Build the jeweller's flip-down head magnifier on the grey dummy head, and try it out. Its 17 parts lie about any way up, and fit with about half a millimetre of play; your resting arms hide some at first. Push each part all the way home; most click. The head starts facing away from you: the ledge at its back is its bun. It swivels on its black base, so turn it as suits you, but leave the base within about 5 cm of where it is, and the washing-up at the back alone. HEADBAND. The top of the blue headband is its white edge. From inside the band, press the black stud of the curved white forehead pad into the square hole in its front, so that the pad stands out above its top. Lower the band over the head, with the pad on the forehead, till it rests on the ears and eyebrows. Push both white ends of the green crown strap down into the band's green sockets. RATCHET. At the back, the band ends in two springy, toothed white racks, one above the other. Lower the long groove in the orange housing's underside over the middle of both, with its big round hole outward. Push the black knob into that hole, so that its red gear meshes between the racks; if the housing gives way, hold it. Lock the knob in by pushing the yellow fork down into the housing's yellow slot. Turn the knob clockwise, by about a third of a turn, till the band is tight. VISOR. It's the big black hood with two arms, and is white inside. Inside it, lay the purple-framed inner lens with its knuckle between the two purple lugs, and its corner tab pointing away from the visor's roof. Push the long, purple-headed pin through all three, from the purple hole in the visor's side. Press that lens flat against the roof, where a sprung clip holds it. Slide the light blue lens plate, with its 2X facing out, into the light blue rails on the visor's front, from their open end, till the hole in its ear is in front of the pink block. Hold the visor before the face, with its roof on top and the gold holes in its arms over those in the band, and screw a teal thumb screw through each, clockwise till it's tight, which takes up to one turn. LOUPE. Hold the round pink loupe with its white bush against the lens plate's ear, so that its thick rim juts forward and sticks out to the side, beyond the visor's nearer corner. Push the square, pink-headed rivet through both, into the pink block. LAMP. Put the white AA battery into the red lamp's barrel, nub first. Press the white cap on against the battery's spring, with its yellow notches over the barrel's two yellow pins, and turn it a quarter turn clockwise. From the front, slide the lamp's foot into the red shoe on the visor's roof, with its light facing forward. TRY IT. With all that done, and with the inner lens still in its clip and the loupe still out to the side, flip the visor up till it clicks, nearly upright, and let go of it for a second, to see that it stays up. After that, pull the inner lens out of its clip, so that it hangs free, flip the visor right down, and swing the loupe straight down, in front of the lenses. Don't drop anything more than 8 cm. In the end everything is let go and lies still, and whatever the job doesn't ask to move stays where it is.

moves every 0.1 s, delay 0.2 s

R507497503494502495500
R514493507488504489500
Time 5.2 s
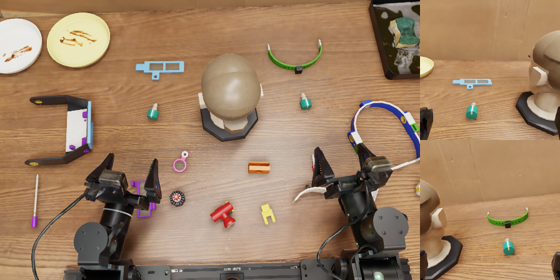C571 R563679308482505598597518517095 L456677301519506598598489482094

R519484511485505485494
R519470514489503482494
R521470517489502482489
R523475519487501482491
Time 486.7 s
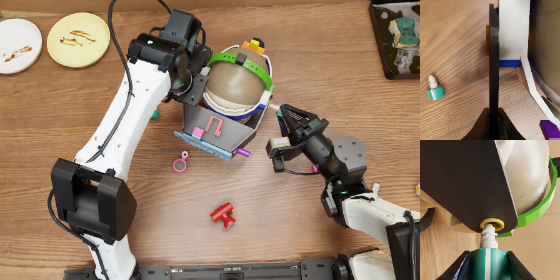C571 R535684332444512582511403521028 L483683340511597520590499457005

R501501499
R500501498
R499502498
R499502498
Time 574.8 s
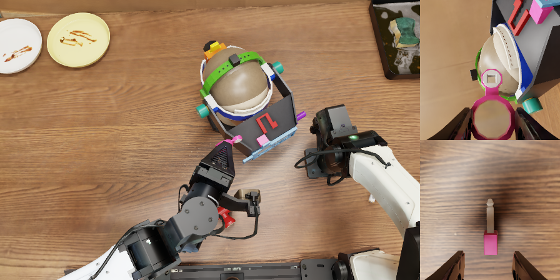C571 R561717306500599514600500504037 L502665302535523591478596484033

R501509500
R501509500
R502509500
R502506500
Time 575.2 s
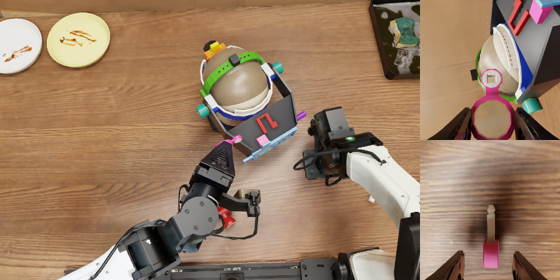C571 R561721306500599515600500506037 L502665302535523591478596484033

R502503499
R502501499
hold
hold
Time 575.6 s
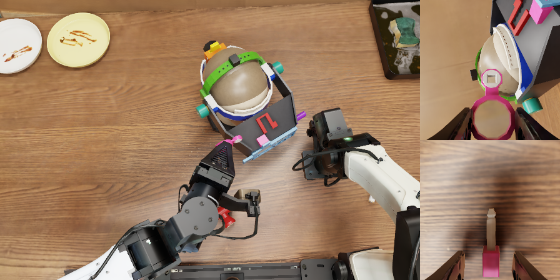C571 R561723306500599514600500506037 L502665302535523591478596484033

hold
R501500500500500500463
R501500500500499500463
R501500500500499500489
R500500500500500500490
R500500500500500500490
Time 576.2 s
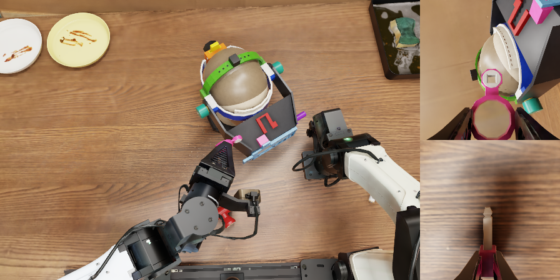C571 R561723306500599514600499507011 L502665302535523591478596484033

R500500500500500500490
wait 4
R501485497
R501471494
R501459496501501501490 L501500500500500501490
R495450505507500502490
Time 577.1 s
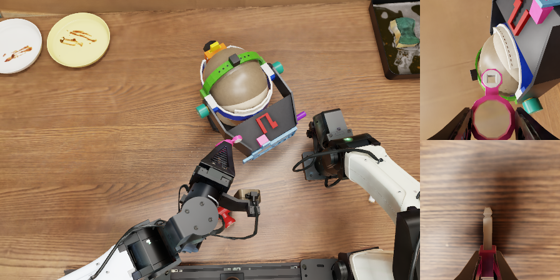C571 R562722303500599510600499507011 L502665302535523591478596484033

R490447506509499504490
R488450501508498504490
R482451502508497505490
R478450503508496505490
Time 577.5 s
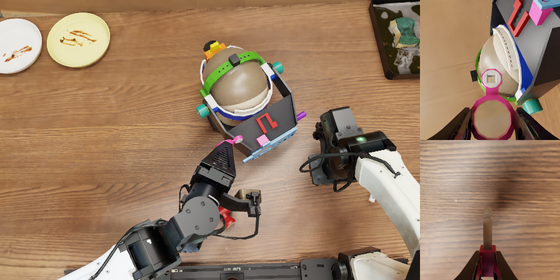C571 R562710299500600509600499508011 L503665302535523591478596484033

R476451503507496506490
R474451503507495507490
R473452501507495507490
R472452500507495508490
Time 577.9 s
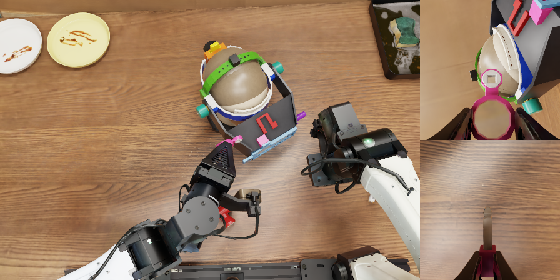C571 R557698297496599511599502514011 L503665302535523591478596484033

R471453498507494508490
R470453497507494509490
R469455495506494509490
R468456492505494510490
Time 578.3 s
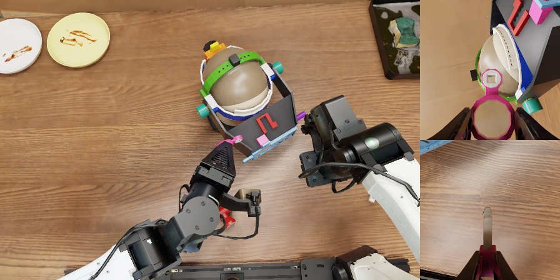C571 R549686296490599512597507522011 L502665302535523591478596484033

R466458490503494511490
R466461489502494511490
R460470493500495511490
R456479496498496511490
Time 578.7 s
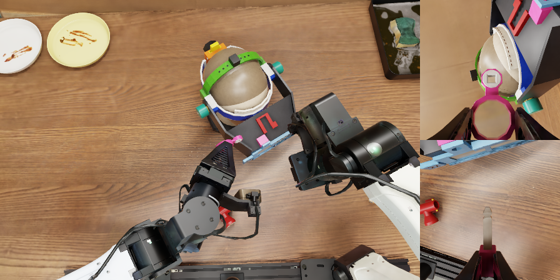C571 R540675293482597513594513531011 L503665302535523591478596484033

R457486498496498509490
R470488499498500508490
R475486504500501506490
R477485507501502504490
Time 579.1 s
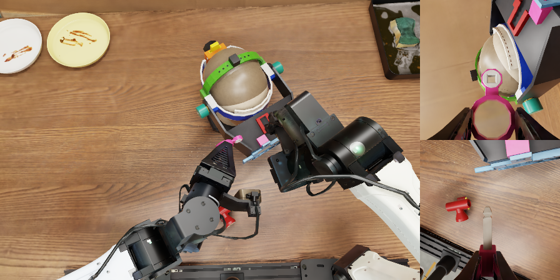C571 R528671291474596509591521536011 L503665302535523591477596484033

R476486509501501504490
R480488508501501503490
R483488507502501503490
R484487506502501503490
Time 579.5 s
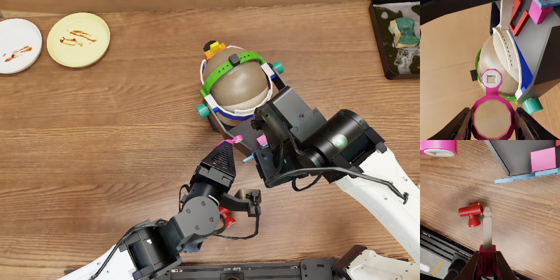C571 R522670293472596507590524536011 L503665302535523591477596484033

R485488505502501503490
R486488506503501503490
R487488506503501503490
R488488506503501502490
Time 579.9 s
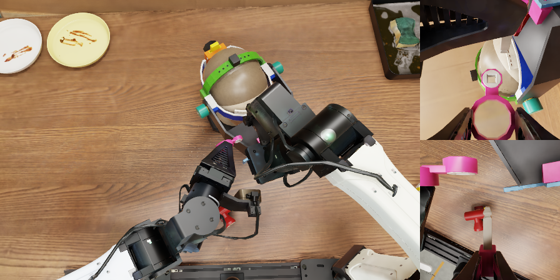C571 R518670294472596507590524536011 L503665302535523591477596484033

R490489505503501502490
R493490503502501502490
R495490503502501502490
R495489503503501502490
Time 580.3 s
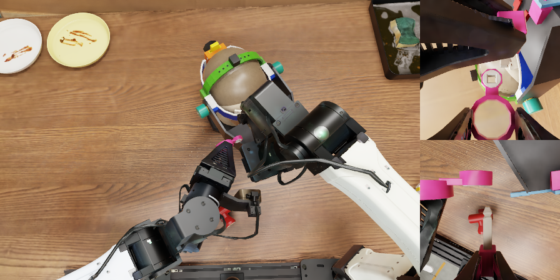C571 R516669295471595507590525536011 L503665302535523591477596484033

R495490503503501502490
R495490503503501502490
R496492502
R498495501
R499498501
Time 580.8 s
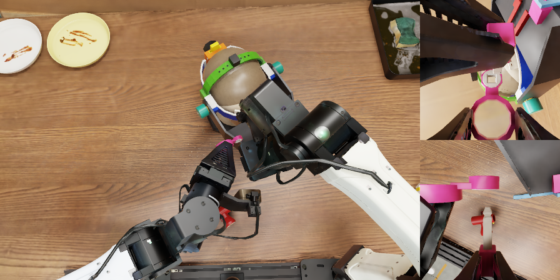C571 R515668295470595508590526535011 L503665302535523591477596484033

hold
hold
hold
R500500502501501500490
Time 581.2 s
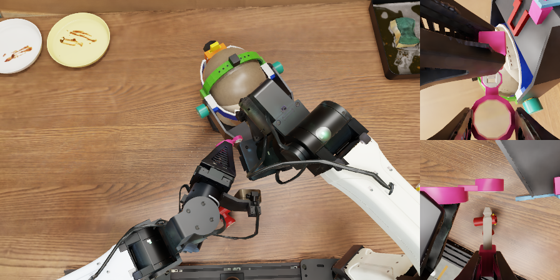C571 R514667295469595509590526535011 L503665302535523591477596484033

R499501504501503500490
R498501506
R498502506
R499502505
R500501503
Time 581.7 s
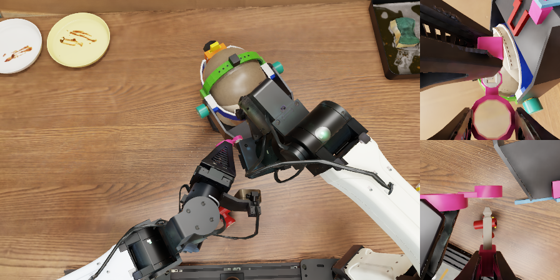C571 R514667296469594511591526534011 L503665302535523591477596484033

R501500502
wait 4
R500500503499500500490
R499500505
R499501505
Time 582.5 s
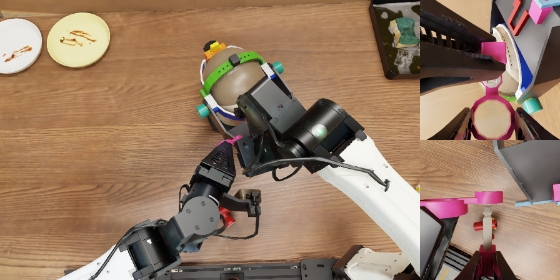C571 R513667297469595511591526534011 L503665302535523591477596484033

R500501504
R501500502
hold
hold
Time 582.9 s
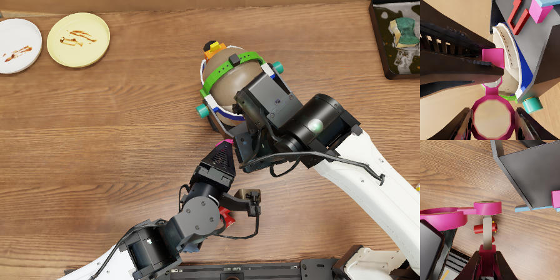C571 R513667299470595511591525533011 L502665302534523591477596484033

hold
R501500500
R500500501499498499490
R499500504
